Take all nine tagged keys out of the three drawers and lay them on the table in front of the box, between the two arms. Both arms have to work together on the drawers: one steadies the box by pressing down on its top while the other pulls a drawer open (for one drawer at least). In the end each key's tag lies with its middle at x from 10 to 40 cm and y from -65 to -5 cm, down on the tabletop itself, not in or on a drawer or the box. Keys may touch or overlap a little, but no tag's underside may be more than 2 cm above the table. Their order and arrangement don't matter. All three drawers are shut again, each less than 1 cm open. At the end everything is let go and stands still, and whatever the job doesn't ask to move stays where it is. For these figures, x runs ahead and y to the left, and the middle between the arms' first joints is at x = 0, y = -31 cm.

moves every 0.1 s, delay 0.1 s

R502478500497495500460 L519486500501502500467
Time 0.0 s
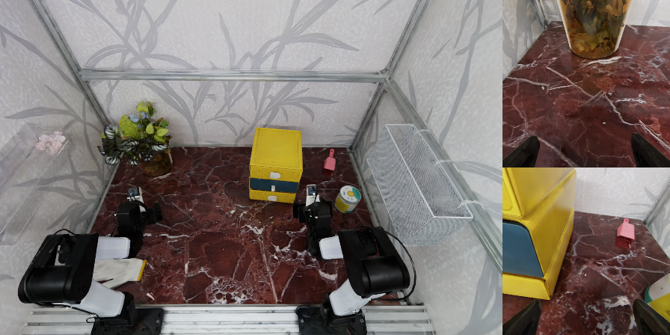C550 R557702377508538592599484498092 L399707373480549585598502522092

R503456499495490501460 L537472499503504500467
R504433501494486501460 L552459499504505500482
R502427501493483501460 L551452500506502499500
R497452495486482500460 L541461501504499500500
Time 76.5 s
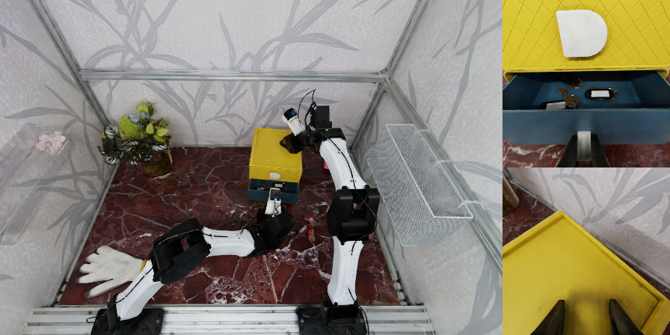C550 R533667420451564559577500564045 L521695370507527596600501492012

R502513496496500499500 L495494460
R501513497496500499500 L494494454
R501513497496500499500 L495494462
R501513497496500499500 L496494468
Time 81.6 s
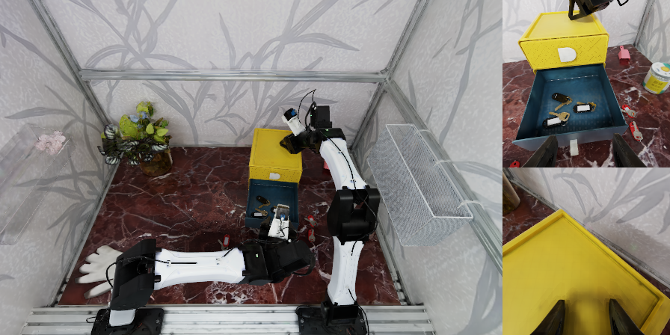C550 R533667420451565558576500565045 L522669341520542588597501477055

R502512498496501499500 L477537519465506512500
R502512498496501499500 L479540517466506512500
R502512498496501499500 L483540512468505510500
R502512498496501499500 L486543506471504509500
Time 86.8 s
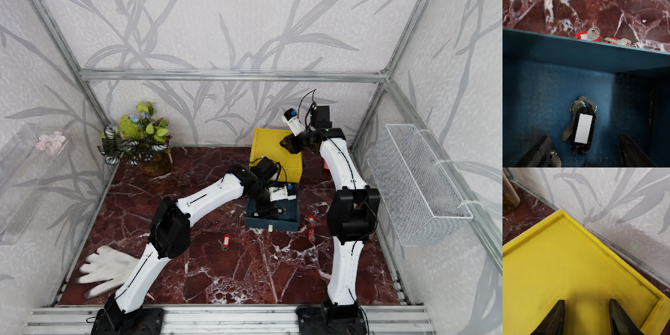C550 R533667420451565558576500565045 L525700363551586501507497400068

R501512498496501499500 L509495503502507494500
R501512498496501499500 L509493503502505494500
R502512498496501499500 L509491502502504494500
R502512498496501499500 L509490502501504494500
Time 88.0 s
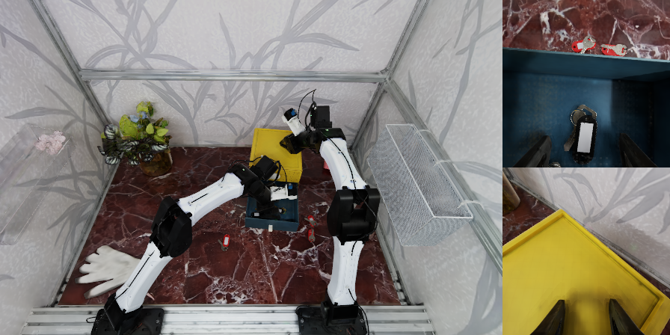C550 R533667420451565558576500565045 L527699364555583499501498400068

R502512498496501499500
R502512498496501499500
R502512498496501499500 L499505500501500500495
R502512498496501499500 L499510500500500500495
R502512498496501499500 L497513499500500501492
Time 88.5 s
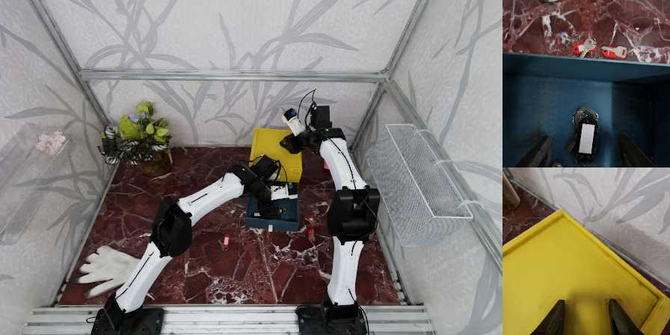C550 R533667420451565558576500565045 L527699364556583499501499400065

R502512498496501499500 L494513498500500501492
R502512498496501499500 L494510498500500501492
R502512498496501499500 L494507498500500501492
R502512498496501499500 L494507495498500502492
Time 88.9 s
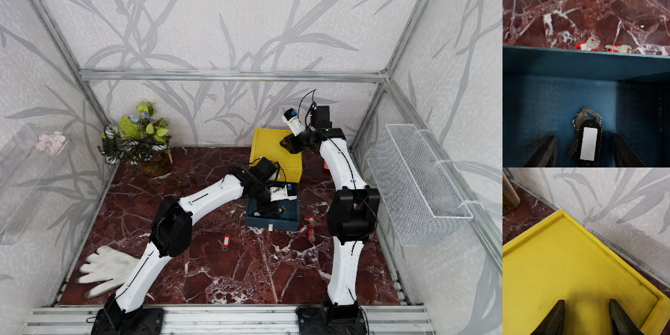C550 R533667420451565558576500565045 L528702365557582500500500400054

R502512498496501499500 L493507493498500503492
R502512498496501499500 L492508493498499504492
R502512498496501499500 L491508493498499504492
R502512498496501499500 L490508493498499504492
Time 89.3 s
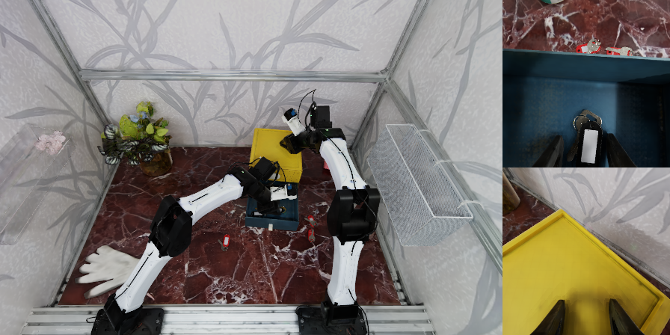C550 R533667420451565558576500565045 L528702365559581500500500400041

R501512498496501499500 L490509494498499505492
R501512498496501499500 L492508495498499505492
R502512498496501499500 L492508496498499505492
R502512498496501499500 L492507496498499505492
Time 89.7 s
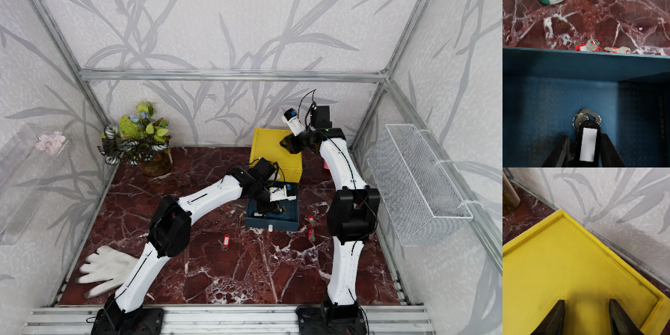C550 R533667420451565558576500565045 L528702365559581500500500400029

R502512498496501499500 L492506496498499505492
R502512498496501499500 L495494496498499504492
R502512498496501499500 L497483496498498504492
R502512498496501499500 L496468495499495504492
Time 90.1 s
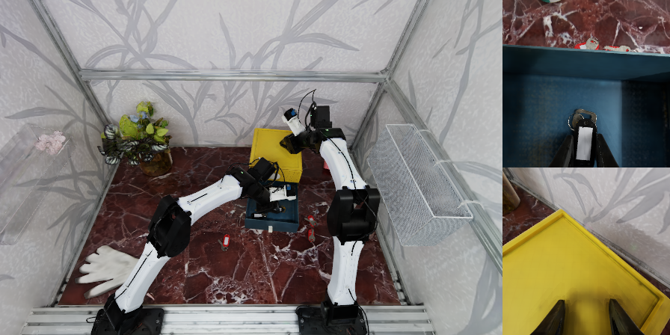C550 R533667420451565558576500565045 L526701364556583499500498400022

R502512498496501499500 L498457497500491502492
R502512498496501499500 L496452497500488501495
R502512498496501499500 L497457496500490500506
R502512498496501499500 L494450492502492498500
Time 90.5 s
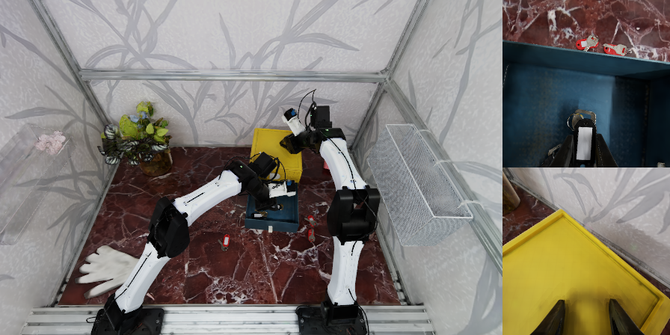C550 R533667420451565558576500565045 L524694363552585501508496400022

R502512498496501499500 L490443490503493497500
R502512498496501499500 L489439488504494496500
R500502500496501499500 L482451480503495496500
R498492503496501499500 L476469473502495497500
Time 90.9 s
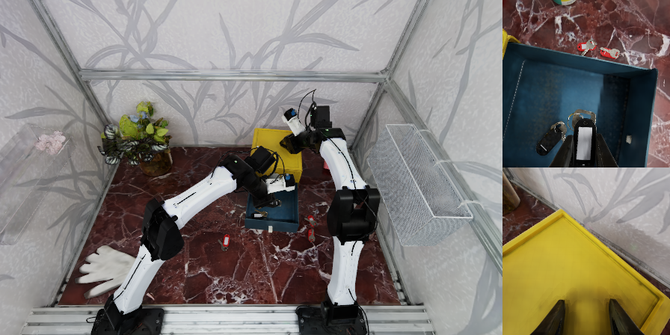C550 R533667420451565558576500565045 L520681360553585504513497401022

R496482505497501499500 L471483469502495497500
R495481506 L484483482505496495500
R496472504 L489479486507496493500
R497462504505500502500 L489477486507495492500
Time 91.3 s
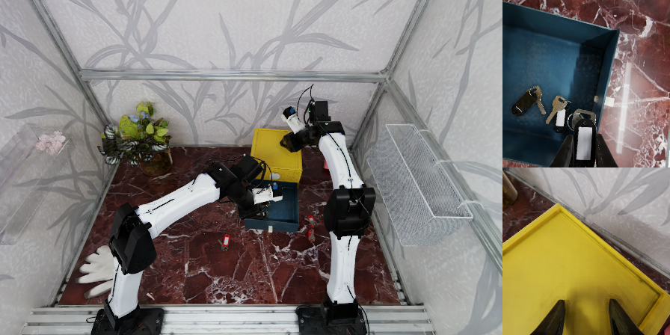C550 R533667419454572552577504563045 L509682349549587503516494401022

R497452506507499503500 L481480478506495493500
R496450509510499503500 L488478485506495493500
R495452510513498504500 L489478486507495492500
R495459509514498504500 L487481485506495493500
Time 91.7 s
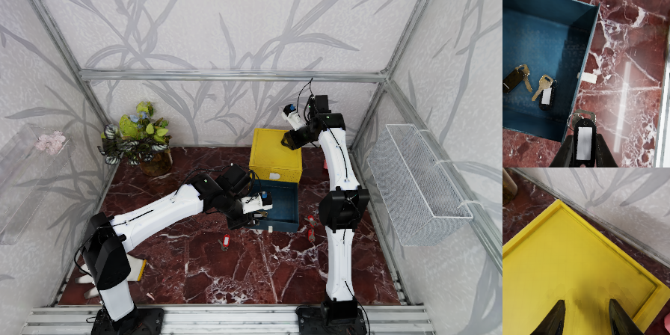C550 R534664417456576547578507562045 L501680341550586506519495402022

R494462511515498504500 L479487477505495494500
R493460516518498504500 L486484484505495494500
R493456518520498505500 L489493488506495494500
R494454520520498505500 L491504490506494494500
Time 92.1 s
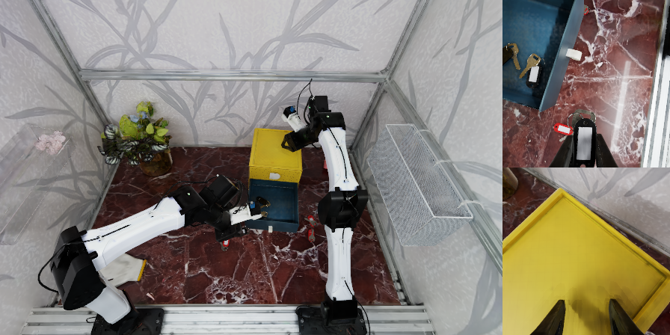C550 R534666416456579543578510562045 L493680332550586508522496403022

R494452519521498505500 L487516486504493495500
R494454517519498504500 L494521493505493494500
R495469514514498503500 L504522503506493493500
R497477512511499502500 L511525510507494492500
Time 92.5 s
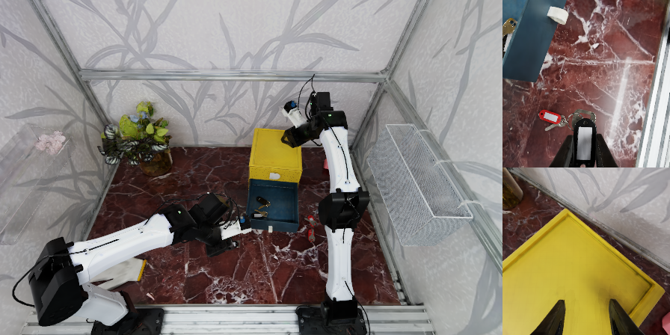C550 R533657418453572551577505563045 L486693325547588509526495404022

R498488511508500502500 L514514512507495492500
R499497509505500501500 L515517512506495492500
R500497506503500500500 L516521513506495493500
R500491504504500500500 L513531511505495494500
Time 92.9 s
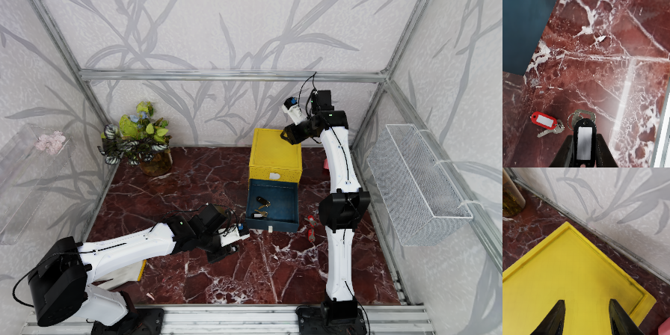C550 R532656420452569553577504564045 L486702326549586513530497405022

R500492502503500500500 L512525510504495495500
R500508501 L514518511505496494500
R501511499497500499500 L516511513506496492500
R501507499 L515512511506496493500
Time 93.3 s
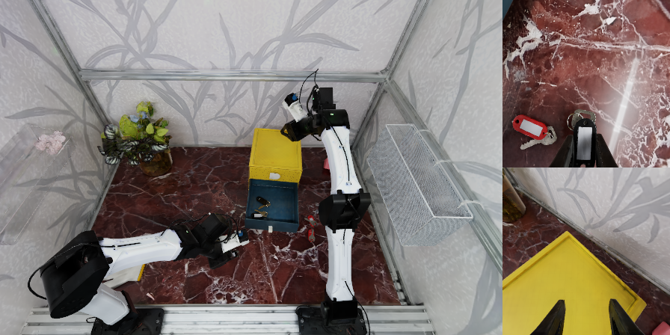C550 R532654421451567556577502564045 L486713326548587514532497405022

R501504500 L512511510505497494500
L513507509504497495500
L512503510504497495500
L511502509504498495500
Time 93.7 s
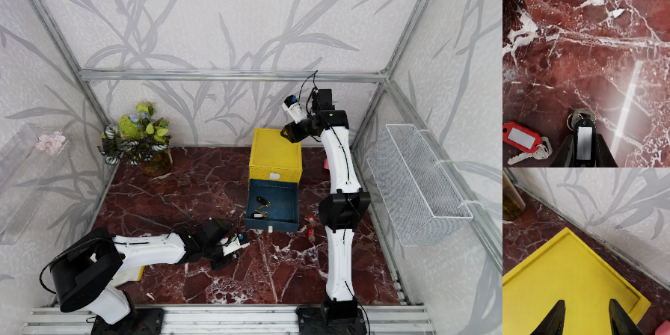C550 R532655420452568555577503564045 L487718326549586515534498406022

L510503507503498495500
L509504507503498496500
L509504507503498496500
L509503507503498496500
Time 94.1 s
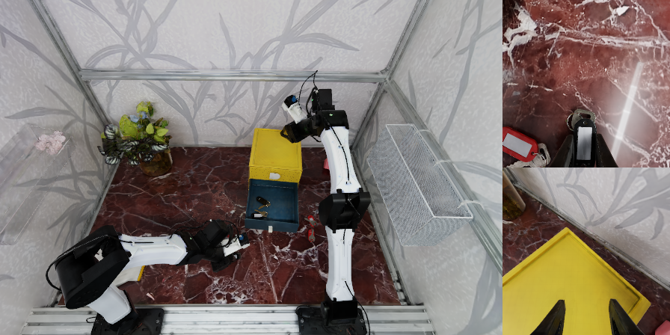C550 R532655420452568555577503564045 L487720327549586516534498406021

L509500507503499496500
L509498507503499496500
L508496506503499496500
L508496506503499497500
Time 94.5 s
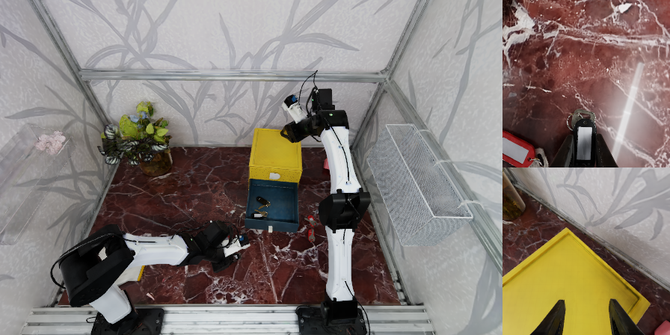C550 R532654421452568555577502564045 L487721327550585516534498406021

L507497505502499497500
L507496506502499497500
L507496505502499498500
L505497504
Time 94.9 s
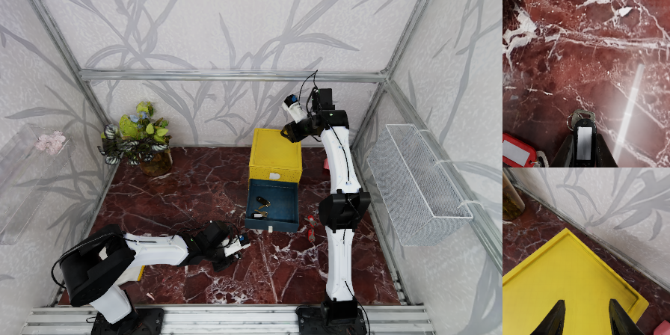C550 R532654421452568556577502564045 L488721327551584517534499406021

L504497503
L504497503
L503497502
L503497502
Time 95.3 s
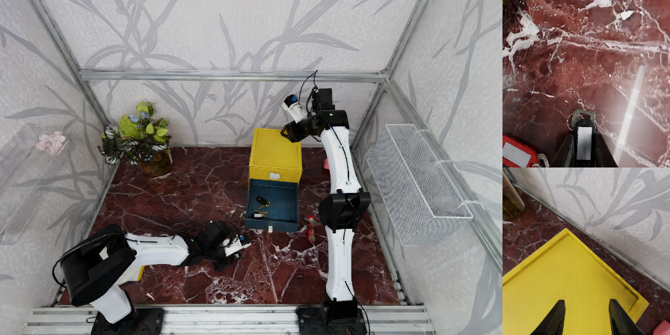C550 R532654421452568556577502564045 L488721328551584518535499406021

L502497502
L501498501
hold
hold
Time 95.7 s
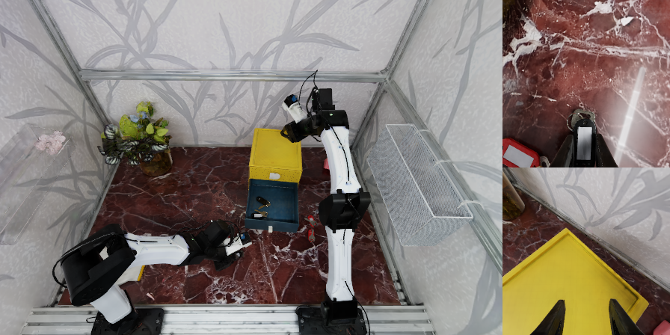C550 R532654421452568556577502564045 L489720328552584519535499406021

hold
R499501484498498499510 L499498499500500500540
R498501469498495497510 L499496499500500500540
R498498456498492496506 L499495499500500500526
R498484468504493497500 L499495499500500500505
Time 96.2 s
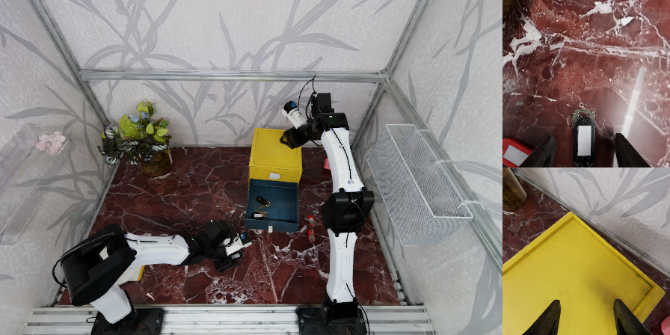C550 R533660412452574548575506566054 L489721328552584519535499406062

R496480470506492498500 L501484500501497499500
R495489467504491498500 L503473500503494498500
R494501457499489497500 L505464500504492496500
R493500467500491498500 L503469501504493496500
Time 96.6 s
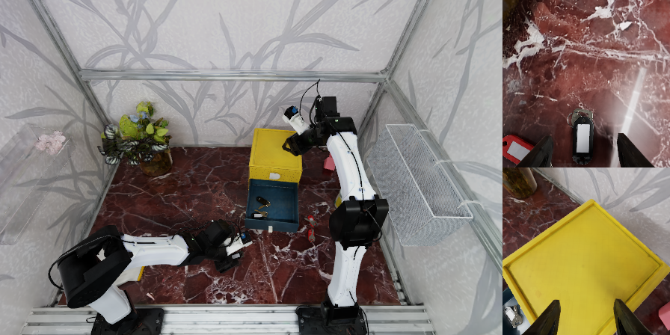C550 R533656402452575546571501571055 L491715328552582522538501407064

R492498465500490498500 L502477501504491497500
R491499459499489498500 L501485500504488498500
R491502451497488497500 L503484500505486497500
R491500460498490499500 L501485502505488496500
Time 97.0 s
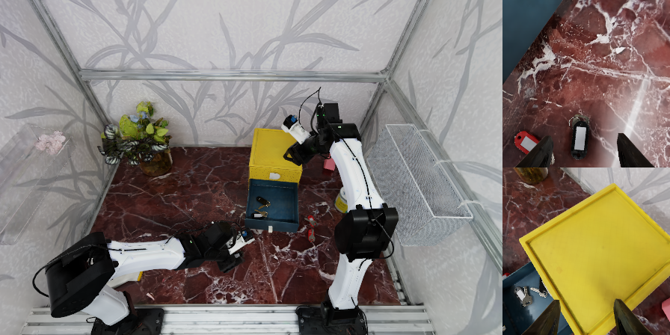C550 R533656391452577542565499576055 L493710327552580529545503411064

R492501459497490499500 L501483505506487495500
R492506456496490498500 L503482506507486494500
R492510448494489497500 L504481504507485494500
R492507458495491498500 L503483504506487495500
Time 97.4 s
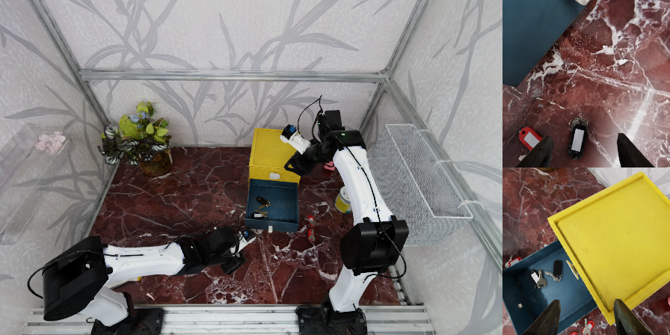C550 R532657380451579537558498581055 L495707327551577538554506416064

R494513461496490498500 L503482506507486494500
R495523463496489497500 L505479508508485493500
R495533458494488496500 L508475507509484492500
R494523470496490497500 L506477508508487492500
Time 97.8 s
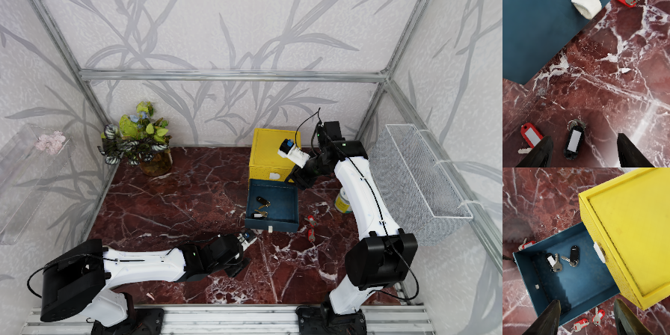C550 R531662368451583528551500586055 L496705326548574547563508423064

R495524476498491498500 L507478509508486492500
R496530479499491497500 L506480509508485493500
R497540475497490496500 L508478507509483492500
R496530481498491497500 L507483506507486494500
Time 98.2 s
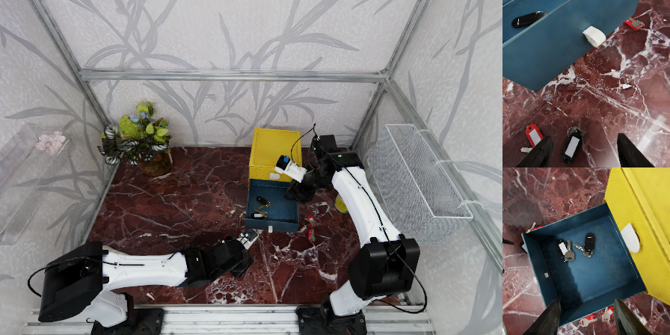C550 R531670362452585523544501590055 L499700327547568556571509430064

R497515490501494499500 L507486507508483494500
R497504496502497500500 L508485508509480494500
R497501496 L512483506511477493500
R498502495 L512481506512475492500
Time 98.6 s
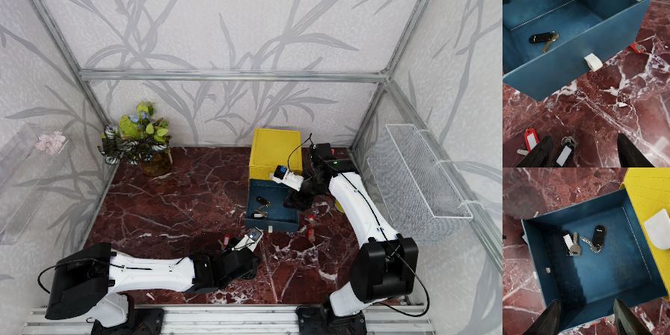C550 R530675360452586520540500592055 L505695327542560568581508442064

R498503494 L509482507513473492500
R498503493 L506483508513472493500
R498503494 L498488508510478496500
R498502496 L497491507509479497500
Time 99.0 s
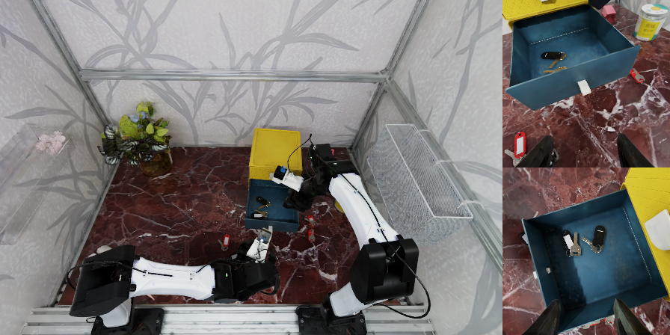C550 R530675359452586520539500592055 L512690327533550580591505459064

R499501498 L495493506509481498500
L499495504509482498500
L495498502507487500500
L493499503506488501500
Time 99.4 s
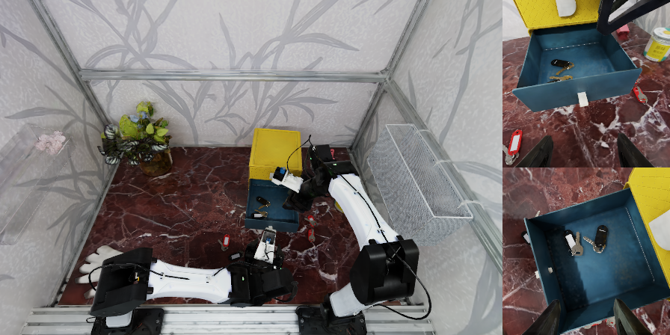C550 R530675359452586520539501592055 L516687327522543588597501475064

L493500504506489502500
L497500503507489501500
L497501501507489502500
L497501501507489502500
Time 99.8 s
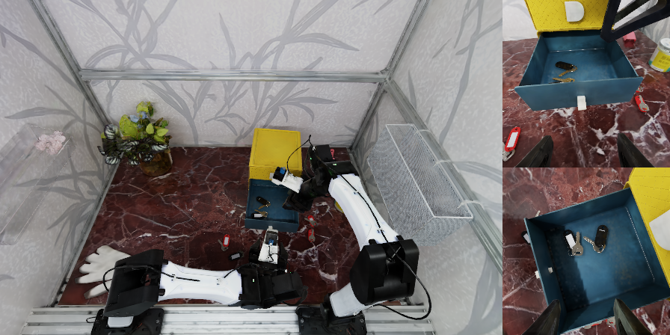C550 R530675359452586519539501592055 L517687328516539591599498484064

L495500502506490502500
L491500502505493503500
L488500503504495505500
L489500502504497505500
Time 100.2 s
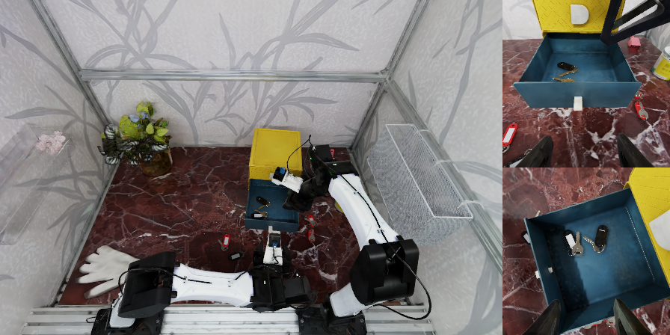C550 R530675359452586519539501592055 L518687328511537592599496490064

L491500502504497505500
L492500502504498505500
L494501501503498504500
L496501501502499503500
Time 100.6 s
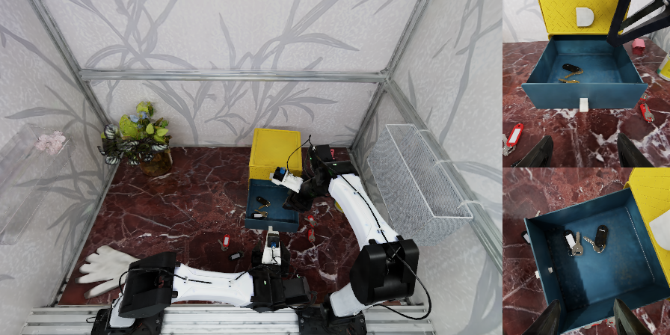C550 R530675359452586519539501592055 L517687328508535593600499492064

L498501500
hold
hold
hold
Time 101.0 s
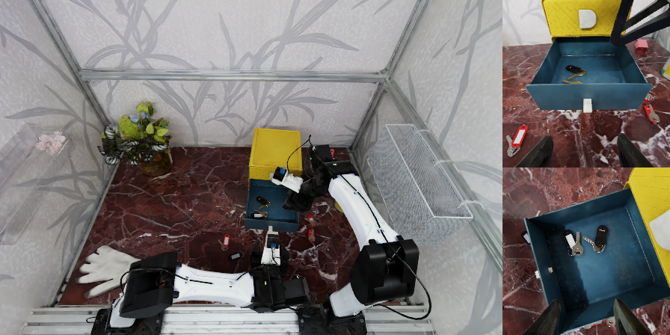C550 R530675359452586519539501592055 L516687328507534594600501492064

hold
R489506508502504504500
R479512518504508508500
R475513522506510509500
R472510532508513511500
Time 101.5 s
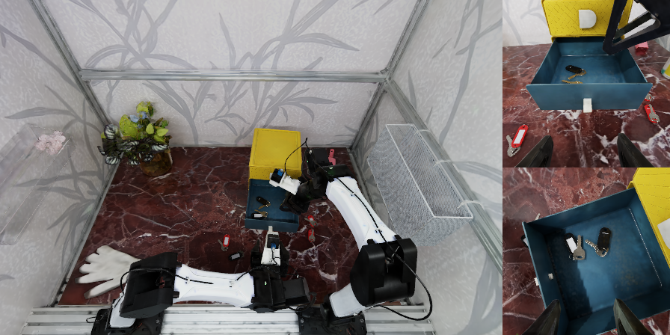C550 R526680359450584521542503591055 L516687328507534594600501492064

R469508539511515512500
R472505538511515512500
R472510539510515512500
R475513540510515511500
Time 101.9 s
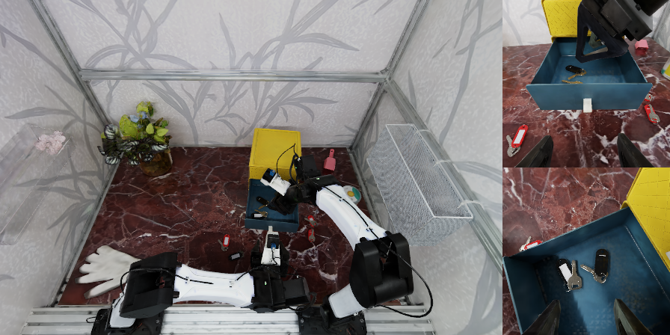C550 R517684365444577531551502586055 L516687328507534594600501492064

R477516540509515509500
R484514533507512507500
R490512529507510505500
R494511526507508503500
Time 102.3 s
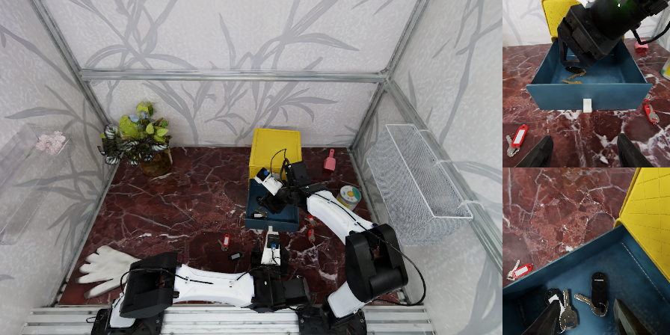C550 R511690371442571539558503581055 L516687328507534594600501492064

R495514522506507502500
R495516519504506501500
R496514517504505501500
R497511516504505501500
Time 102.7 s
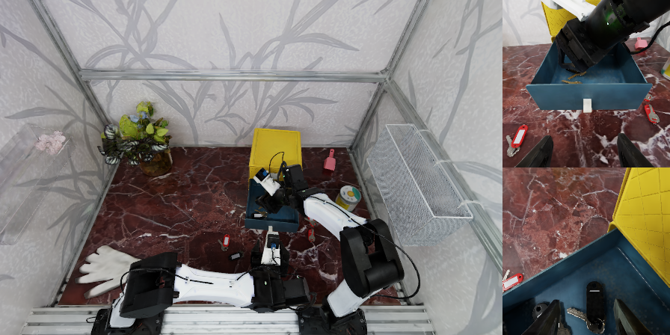C550 R509694373442569542561502580055 L516687328507534594600501492064

R497510515504504501500
R497511515503504500500
R497512514503504500500
R499511513502504500500
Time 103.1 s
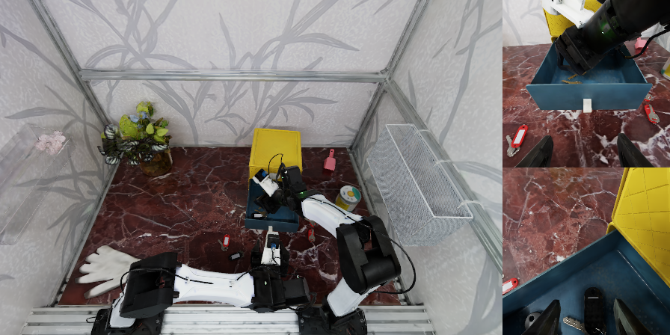C550 R508696375441568544561502579055 L516687328507534594600501492064

R500508511502504500500
R500505511502504499500
R501505511502504499500
R501506510502503499500
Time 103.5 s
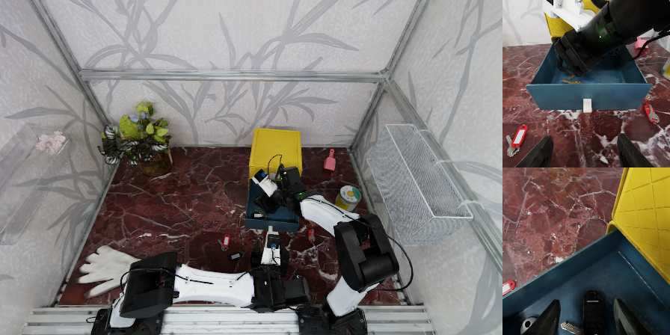C550 R508696375441568544562502579055 L516687328507534594600501492064

R501505510502503499500
R501504508502503499500
R501502506
R500500504
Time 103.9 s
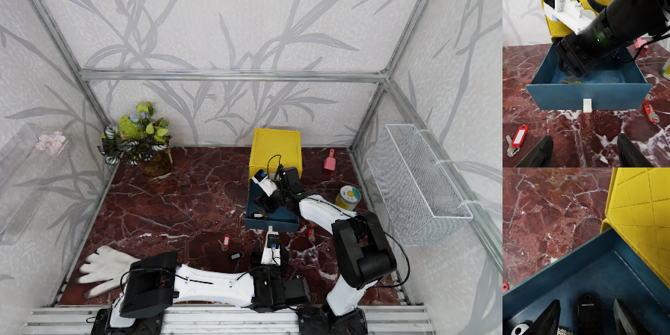C550 R508698377443568547564500577055 L516687328507534594600501492064

hold
hold
hold
hold
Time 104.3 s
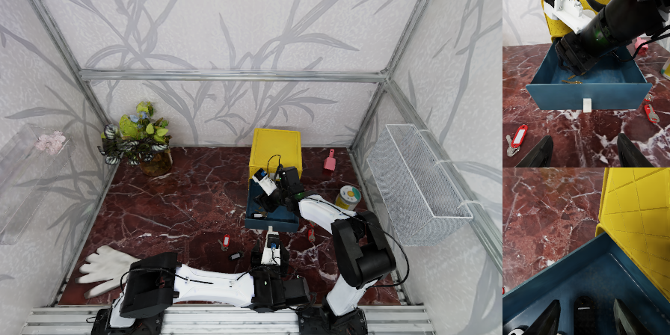C550 R508698378443567548564500577055 L516687328507534594600501492064

hold
R501505497499499500495
R502510495499499500495
R504513494499499500493
R504513495500499501493
R503507498501499501493
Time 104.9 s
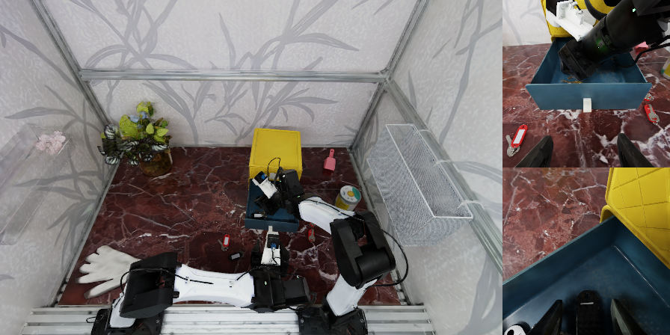C550 R509701376444568547564500577046 L516687328507534594600501492064

R502504499501499501493
R503505498500499500493
R503505498499500500493
R504506498499500499493
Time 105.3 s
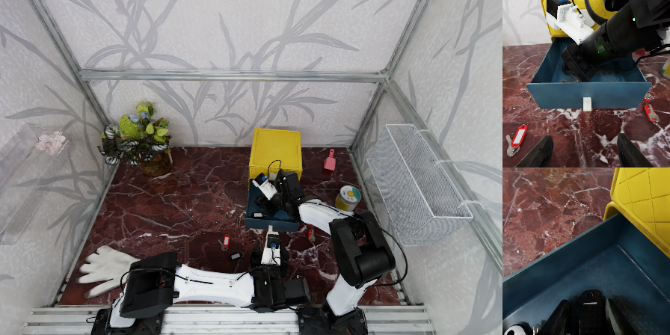C550 R508701376442566548564500577036 L516687328507534594600501492064

R504506498498500499493
R505506498498500499493
R505506498498500499493
R505505498498500499493
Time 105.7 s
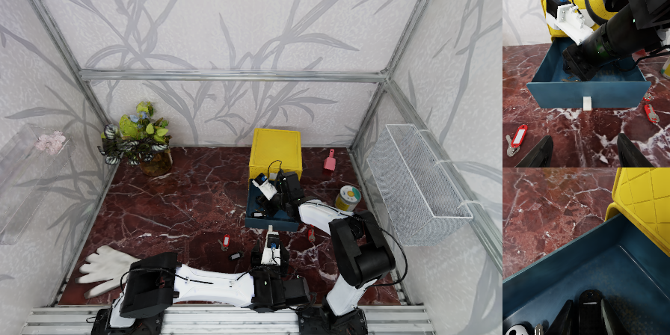C550 R508701376442566548563500577027 L516687328507534594600501492064

R504504497498500499493
R504497498498501498493
R503490499498501498493
R507470495498499497493
